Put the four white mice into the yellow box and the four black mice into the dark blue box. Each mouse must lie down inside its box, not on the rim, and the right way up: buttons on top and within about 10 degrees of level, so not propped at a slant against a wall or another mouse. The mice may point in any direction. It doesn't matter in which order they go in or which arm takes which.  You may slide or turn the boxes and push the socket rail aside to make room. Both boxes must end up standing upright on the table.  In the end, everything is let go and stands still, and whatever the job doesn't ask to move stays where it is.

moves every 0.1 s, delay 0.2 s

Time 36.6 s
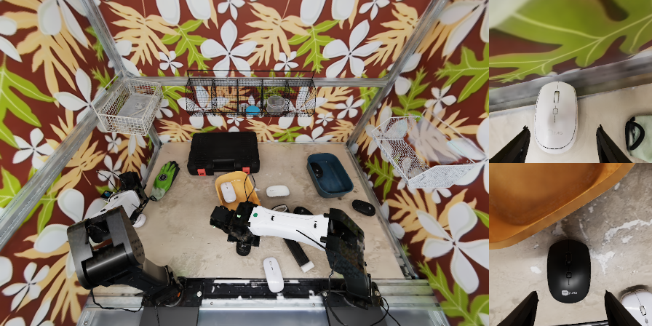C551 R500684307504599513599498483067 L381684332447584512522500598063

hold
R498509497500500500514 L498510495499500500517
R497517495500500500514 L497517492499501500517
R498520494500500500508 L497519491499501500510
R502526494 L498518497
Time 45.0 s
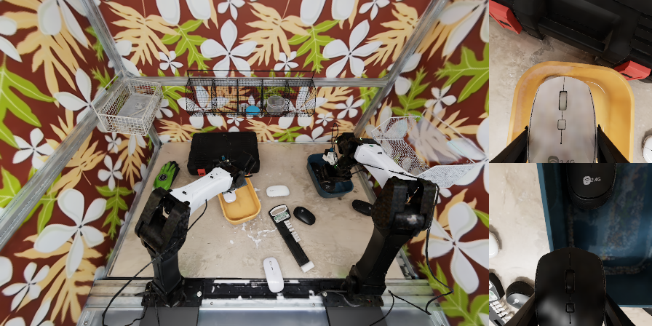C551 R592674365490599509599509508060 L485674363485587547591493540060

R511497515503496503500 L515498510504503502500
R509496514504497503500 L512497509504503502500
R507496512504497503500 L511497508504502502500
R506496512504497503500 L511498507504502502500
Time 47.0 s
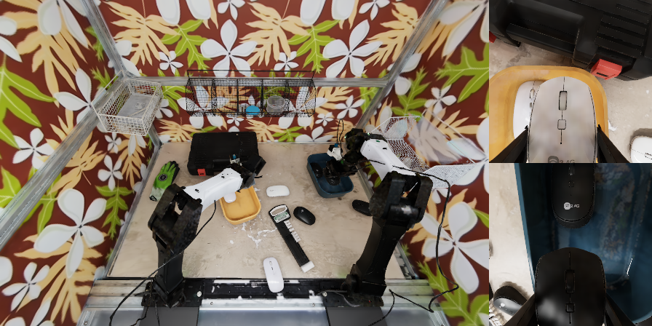C551 R599674372486599510598512514060 L494675366486584553594495534060

R497528498 L503525503
R496536497 L503533503499501500500
R497524499 L500529499
R498518502 L500525499
R498517503 L500519501
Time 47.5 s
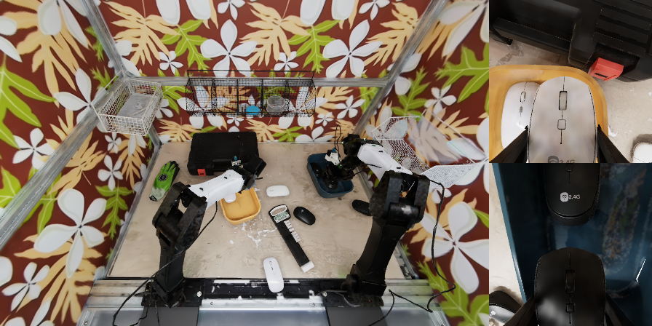C551 R599682370486599508598513514060 L495680368486583554594494533060

R497520499 L500519501
R497518498 L498521499
R497515499 L497520497
R496514499 L497518497
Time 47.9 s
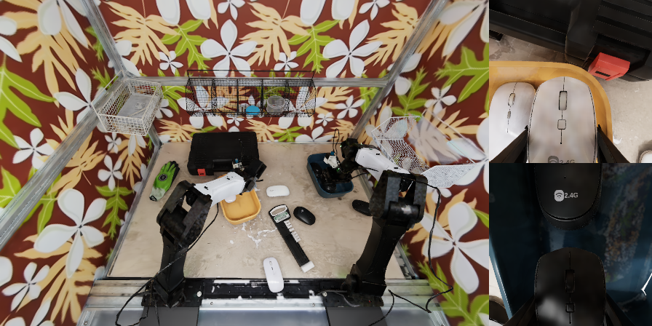C551 R599687370486599510598512514060 L496685369487583554594493533060

R496513498 L497518498
R496514497 L497520497
R495514497 L497521497
R495512497 L497519496
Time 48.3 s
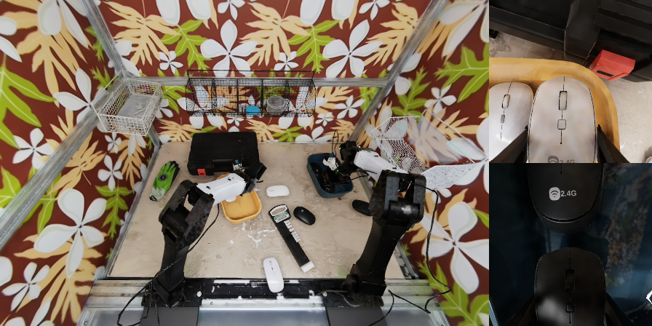C551 R599690370486598511598512513060 L496687370487583555594493533060

R496509497 L497516496497501500500
R496507497 L497513495497501500500
R496506497 L497513495497501500500
R496506496 L497513495497501500500
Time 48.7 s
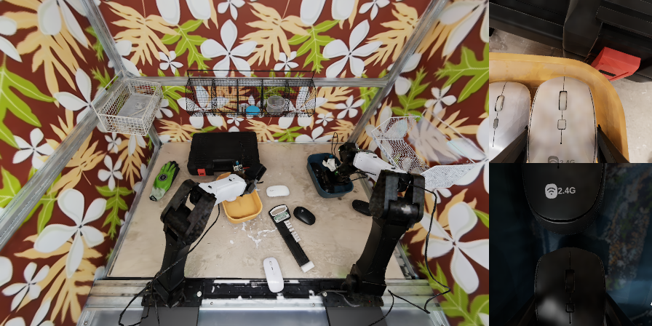C551 R599691370486598512598512513060 L496689370486582555594494533060

R495507496 L497513495497500500500
R496506496 L498511495497501500500
R498504498 L500508496
L500507496
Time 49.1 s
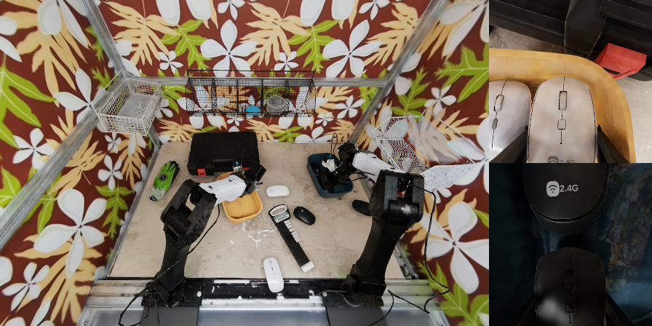C551 R598692370486598511598512513060 L496690370486582555594494533060

L499506496497500500500
L499506496
L499505496
L499505496
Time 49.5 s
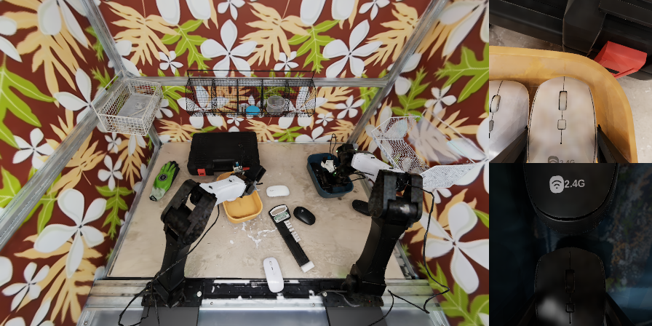C551 R597693370486598511598513513060 L496690370487583555594493532060

L499505496
L498505496
R501500499500499500514 L498504497498500501514
R500500499500499500507 L498504497498500501506
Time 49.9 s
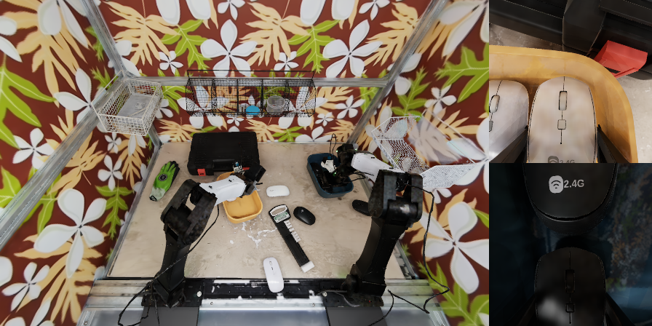C551 R597693370486598511598512513060 L496691370488583555594493532060

L499504497
L499503497
hold
L499498500
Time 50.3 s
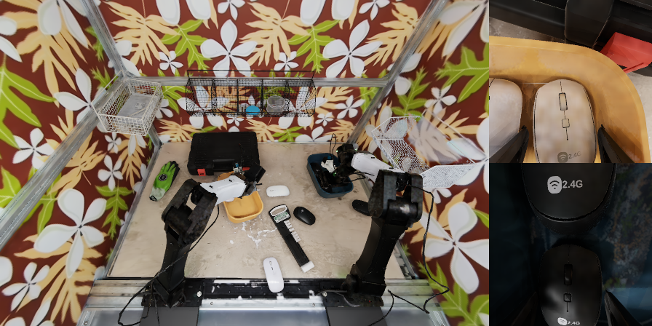C551 R597693370487599511598512513067 L496692369487584553595494532066

L498498500
R500476500 L499479500
R500453500 L499461500
R502438501500502500500 L501444501
R503431501501504500500 L503429504503501498500
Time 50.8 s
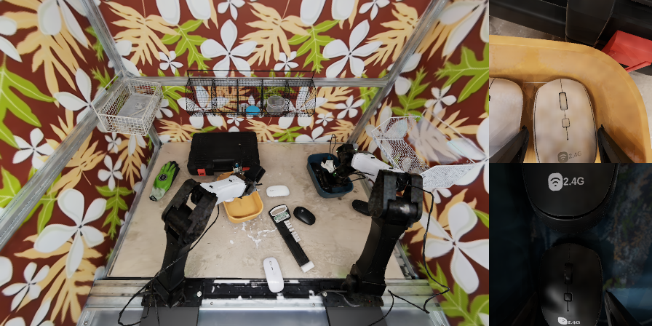C551 R597692369486599510598512514067 L495692368486585551595496532065

R506450492498511498500 L510435506503506497500
R509469484495518497500 L514447505502511498500
R513482482494524496500 L517463503499516500500
R516486484494527495500 L518473501497519502500
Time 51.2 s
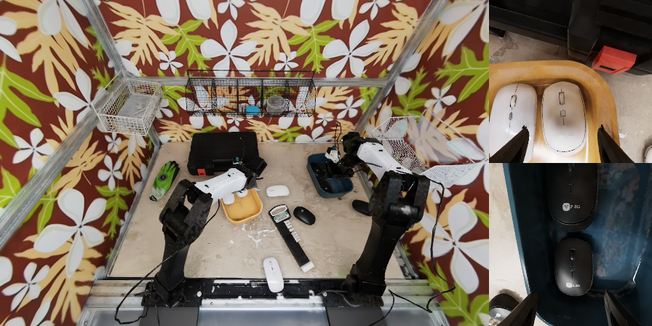C551 R598678371488599509599511508067 L496681368486587548596499529065

R517485486496528494500 L521476502497520502500
R519485486497529493500 L523481503497521502500
R520484486498530492500 L524486502497522502500
R520485486498530492500 L523488501497523502500
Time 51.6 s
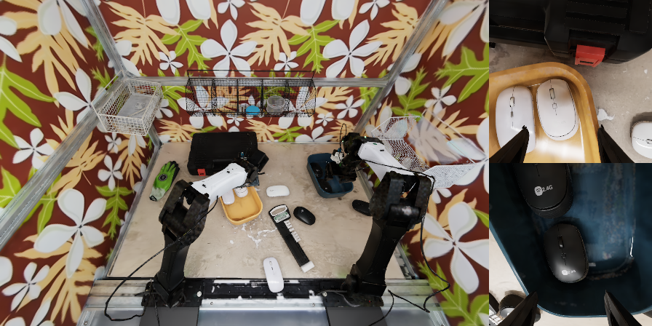C551 R601678368493600504599508488067 L500678368491589544599502515065

R520485486498530492500 L523487502497523502500
R521485486499530492500 L524484503498523501500
R521485485499530491500 L525483504499523500500
R521485485500530490500 L525484502499523500500
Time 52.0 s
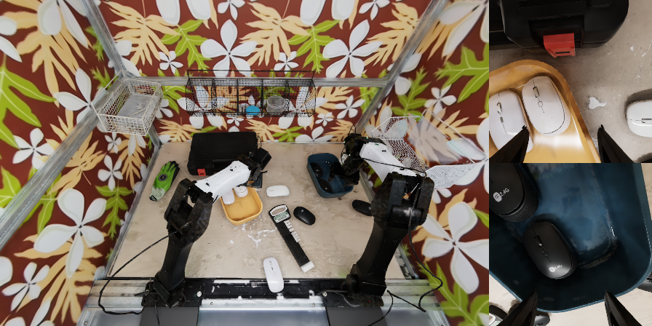C551 R605678365499600501593501463067 L505679367497593538600506495065

R521485485501530490500 L525485502499524499500
R521485485501530490500 L525485502499524499500
R522485485502530489500 L525486502500524499500
R523485486502530489500 L525485502500524498500
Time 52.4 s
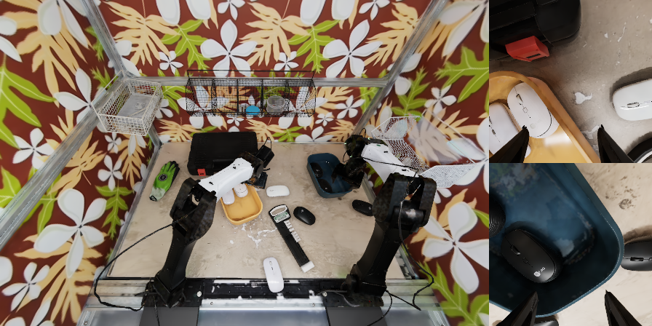C551 R610678361507600497578493438067 L511679366504595531596506471065

R522485486502529488500 L525485502501524498500
R522485486503529488500 L526484502501524497500
R522485485504529488500 L526484502502524497500
R522485484504530487500 L526485502502524496500
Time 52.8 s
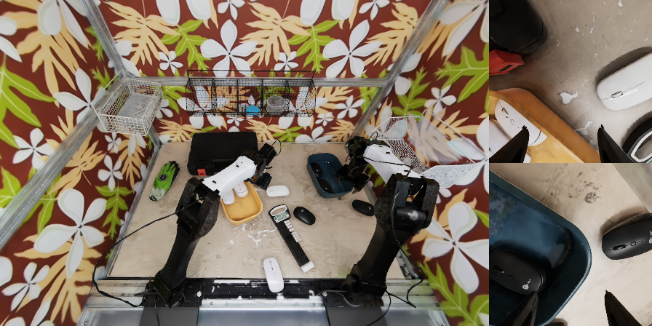C551 R615678358514599494559487421067 L516680365510596526588504452065

R523484486505530487500 L525486501502525496500
R524484487505529486500 L525487501502525496500
R524485486506529486500 L526489502503525495500
R523484485506529486500 L526490502503524495500
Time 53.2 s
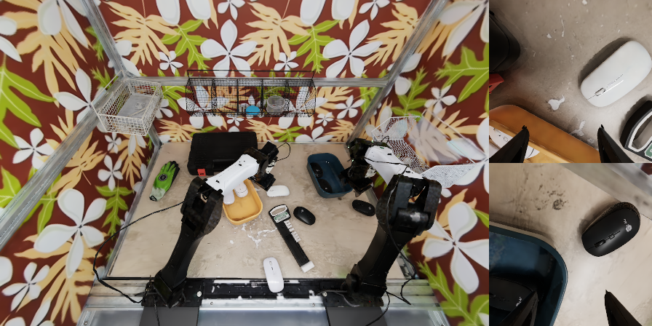C551 R619678355520598491539483409067 L520680365515597521577502436065

R523484485507529485500 L527492501504524494500
R524484487508528484500 L527492501504525493500
R524486486508528484500 L527491501504525493500
R524486487509528484500 L529490503505525492500
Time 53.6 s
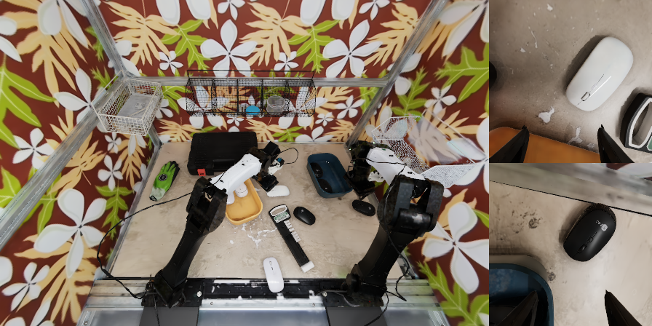C551 R624678351528595486510483402067 L526683364521597514560499420065

R524490488510528483500 L529490503506524491500
R524493489511527483500 L528491500505524491500
R524498490511525483500 L527490500506523491500
R523499492510523484500 L526489502506521491500
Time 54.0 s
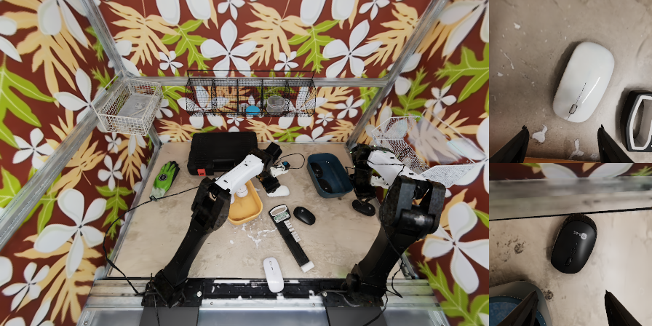C551 R628679347535592483485487402067 L531686364527596508542496409065

R521497494510520485500 L523487502506519492500
R517493498509515488500 L520485503506514492500
R516493497507512489500 L518485502505512493500
R515493497506511490500 L517485501505510493500
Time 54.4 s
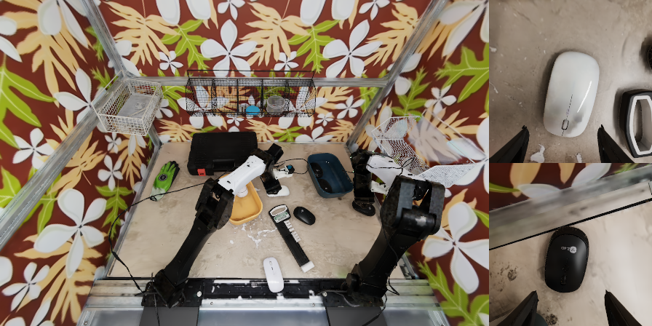C551 R632683344540590481467495406067 L535688364532595505526496404065

R515495495506511490500 L517486502505510493500
R515495495505511490500 L517487502505510493500
R515496494505510490500 L518487503505510493500
R514495495505510490500 L518486503505509493500
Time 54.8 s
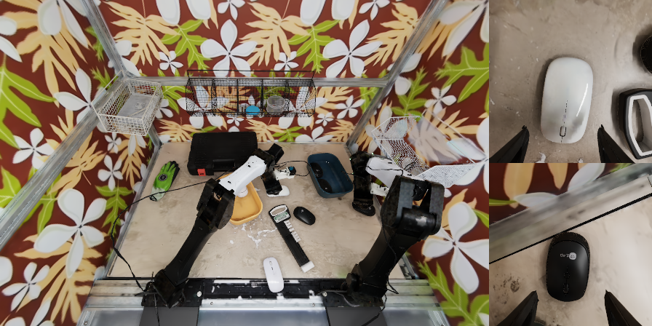C551 R633684343542589481459500409067 L536688363534594502519496402065

R513494495504508492500 L515485503505507493500
R511491497503506493500 L513483502504505494500
R511490498502504494500 L512483502504504494500
R510490497501503494500 L511483503504503495500
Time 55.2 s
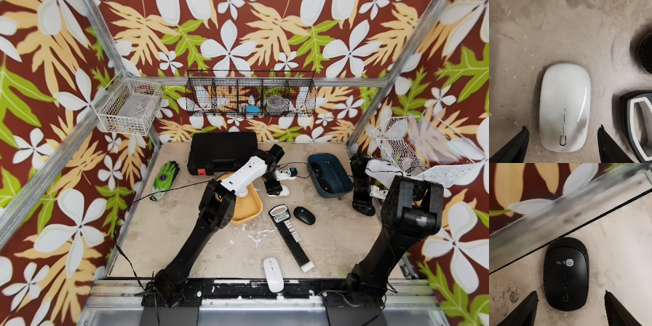C551 R635686343544588482454504411067 L538689363536593501514496401065

R509490497501503494500 L511483503504503495500
R509490497501502494500 L510484504504503495500
R508491498501502495500 L508489502503502496500
R505492498501501497500 L504494501
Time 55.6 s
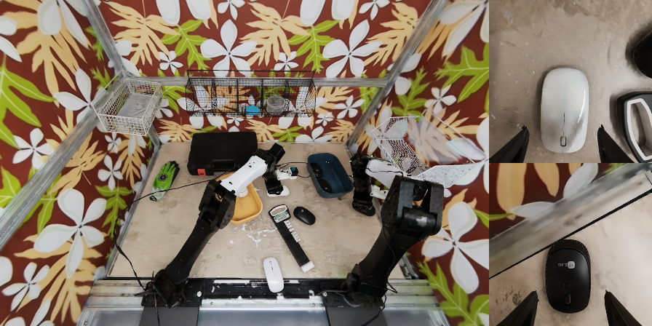C551 R635685343545587481453506412067 L539687363538593502512497401065

R503493499 L502495502
R501495500 L501496501
R500497500 L500496501
R499500499 L499497501
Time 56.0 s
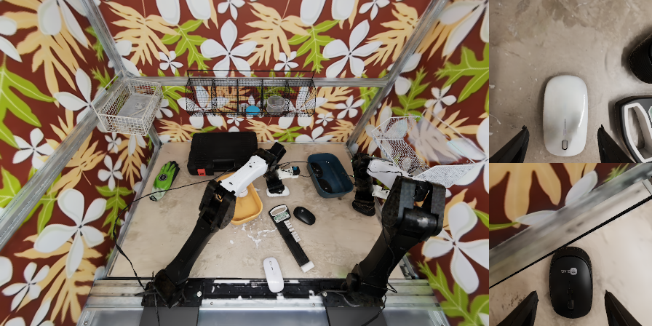C551 R637683342548586481452508413067 L541686364540592503510498401065

L499497500
L499497500
L499496500
L500494501
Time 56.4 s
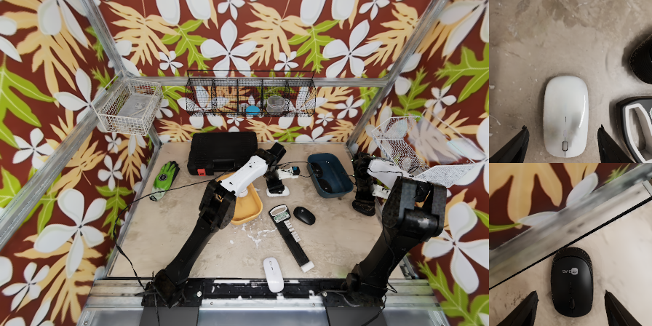C551 R637683342549586482452509413067 L541687364540592502510498401065

L500494501
L500494501
L500494501
L500494501
L500496501
hold
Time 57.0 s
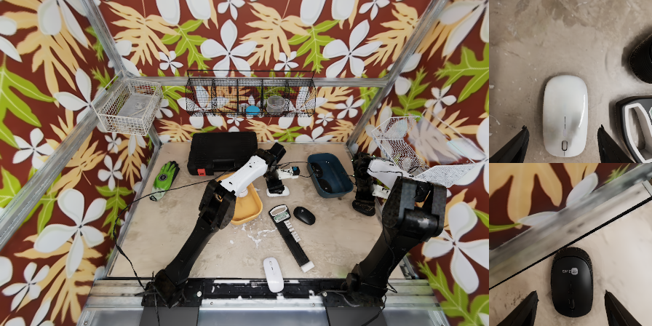C551 R637683342549586482452509413067 L541686364540591503510499401065

hold
hold
R505506501500498498514 L501507499500500501511
R511512501500495496514 L503515498500501501511
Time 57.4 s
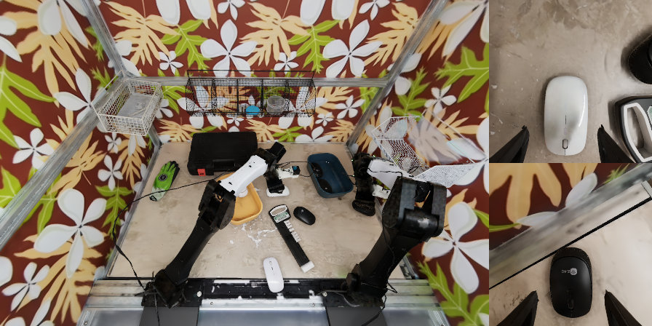C551 R637683342548585481452508413067 L541685364541591503510499401065

R512519502500495498508 L503521498500501501507
R511519506502496500500 L502525497
R508517510503497502500 L502523498
R505515510503498502500 L503516500
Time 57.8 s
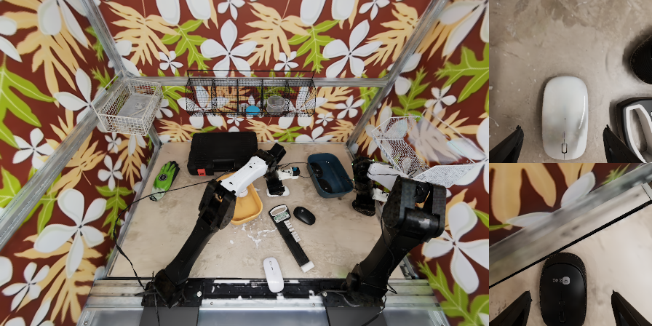C551 R639687340548585480454506411080 L541688363540592503510498401076

R501517508502498504500 L503511502
R500518507501499505500 L503512502
R499520506500499506500 L501515500
R499521505499499507500 L501516500
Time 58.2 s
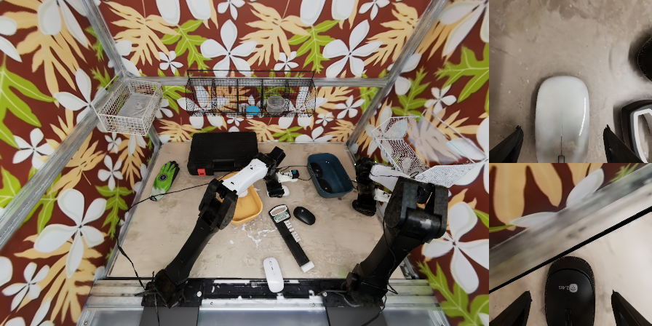C551 R640689341547587484455508411080 L541692363540591503510499401076

R499522505499499507500 L501516499
R499522506499499507500 L501516500
R499518507500499505500 L500515499
R499515508500499504500 L500512499
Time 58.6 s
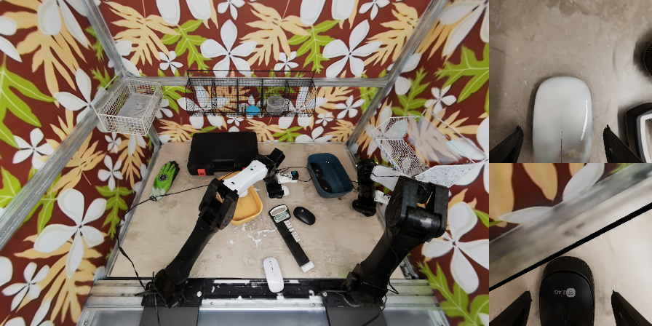C551 R640692340542589483454504411080 L542694363541591503510499400076

R500511508 L500511499
R500510508 L500510499
R501510508 L500510498
R501510508 L500510498
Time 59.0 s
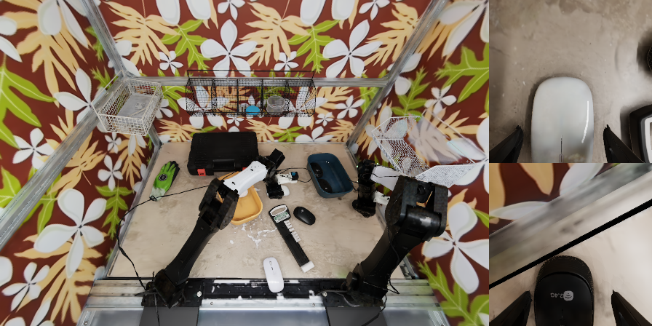C551 R640693340540590482454503411080 L542695363541591503510499400076

R501508507 L499510498
R501503506 L499508499
R501500505 L499508500
R501499503 L499507500
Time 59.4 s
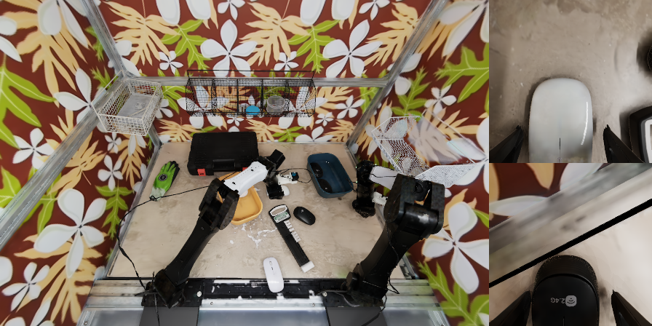C551 R640696341539590482455502411080 L542696363541591503509499400076

L499506500
L499506499
L499506499
L499506499
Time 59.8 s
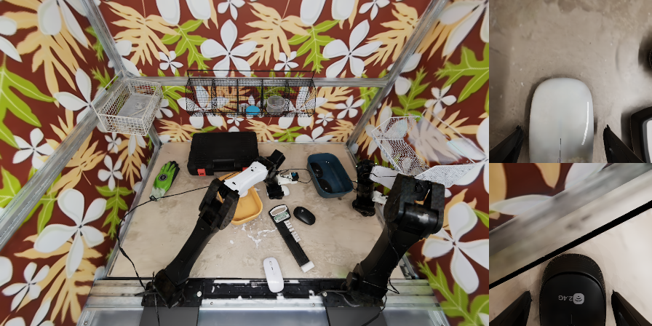C551 R640695342539591483455503411080 L542696363541591504510500400076

L499506499
L499506499
L499505499
L499503499
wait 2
